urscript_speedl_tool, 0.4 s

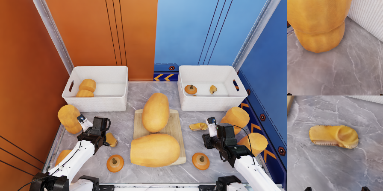R 345 785 383, -1 75 67, 98 -12 14, 56. L -300 773 413, -53 62 58, 70 -5 71, 93. Camera 873, 0 76 65, 100 1 0

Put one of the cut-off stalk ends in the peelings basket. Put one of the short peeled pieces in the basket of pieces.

speedl(in_tool([-0.085, -0.054, -0.103, 0.29, -0.36, -0.28]), a=5) # right
rq_move(104) # right
speedl(in_tool([-0.012, -0.092, -0.048, 0.40, -0.23, -0.41]), a=5) # left
rq_move(0) # left
